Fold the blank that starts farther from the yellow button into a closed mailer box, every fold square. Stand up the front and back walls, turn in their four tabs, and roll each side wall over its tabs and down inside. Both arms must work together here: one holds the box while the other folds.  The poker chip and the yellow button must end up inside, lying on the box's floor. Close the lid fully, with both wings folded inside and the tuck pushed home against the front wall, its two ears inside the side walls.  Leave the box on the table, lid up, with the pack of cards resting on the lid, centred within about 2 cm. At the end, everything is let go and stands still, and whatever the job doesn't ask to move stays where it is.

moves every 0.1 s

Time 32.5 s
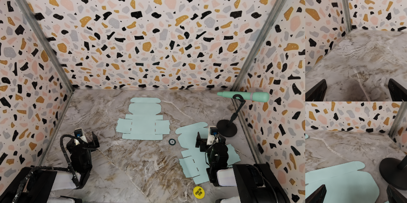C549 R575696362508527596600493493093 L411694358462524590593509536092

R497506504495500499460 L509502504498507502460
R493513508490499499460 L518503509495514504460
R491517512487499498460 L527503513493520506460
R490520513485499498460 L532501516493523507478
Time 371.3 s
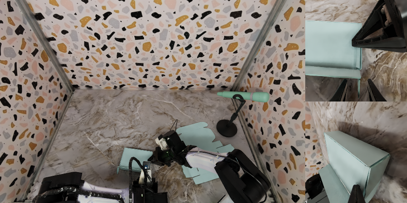C549 R497707329423564503563577496000 L496706312508567573600497491029

R505509496497501496500 L501498500
R506509496497501496500
R505509496497501496500
R505509496497501496500 L495495494500499501494
R505508496497501496500 L489490488500497503494
R505509496497501496500 L491485482496500502500
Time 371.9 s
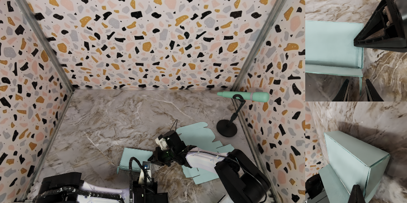C549 R497707329423564503563577496000 L496705311506568573600499492024

R505509496497501496500 L495481477492503500500
R505509496497501496500 L495479480485506498500
R505509496497501496500 L495477484480508497500
R505509496497501496500 L491478488476509496500
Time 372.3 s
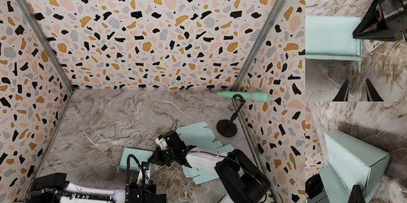C549 R497707329423564503563577496000 L495700306510575565599498488024

R505508496497501496500 L487480493474509497500
R505509496497501496500 L485481496473511497500
R505509496497501496500 L487482496473513497500
R505509496497501496500 L490484507481512495500
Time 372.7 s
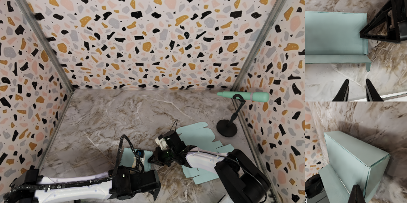C549 R497707329423564503563577496000 L489693309514590542598491485024

R505509496497501496500 L491486518489511494500
R505509496497501496500 L495490518495509495500
R505509496497501496500 L494497522498506494500
R505509496497501496500 L494504526501504493500
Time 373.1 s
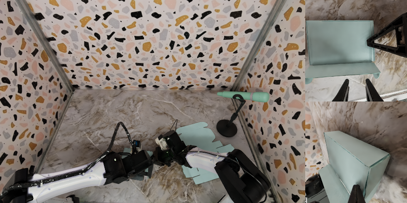C549 R497707329423564503563577496000 L485692316517592535598489482024

R505509496497501496500 L493512523502500493500
R505509496497501496500 L494518515502499494500
R505509496497501496500 L498517498501500495500
R505509496497501496500 L499514490501499496500
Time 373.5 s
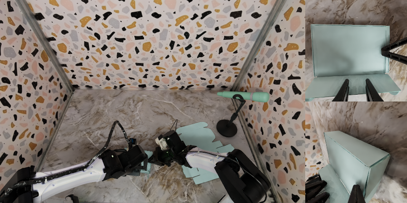C549 R497707329423564503563577496000 L480699320515593534598489485024

R505509496497501496500 L501507490501499496500
R506509496497501496500 L505499493508497494500
R506509496497501496500 L508494497516496492500
R505509496497501496500 L506495497522495491500
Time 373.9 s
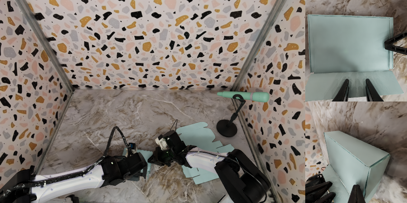C549 R497707329423564503563577496000 L480701316516591539598490484024

R505509496497501496500 L504496500526493490500
R505509496497501496500 L503499501520494491500
R505509496497501496500 L504499501514495492500
R505509496497501496500 L505498501509496493500
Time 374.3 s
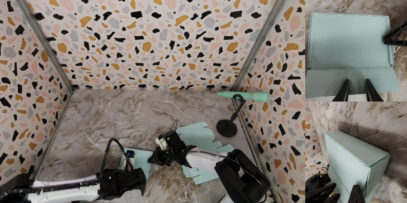C549 R497707329423564503563577496000 L480703314518583552598489484024

R506509496497501496500 L504498500506498494500
R506509496497501496500 L503500497505499495500
R505509496497501496500 L502501497504499495500
R505509496497501496500 L501502496503500496500
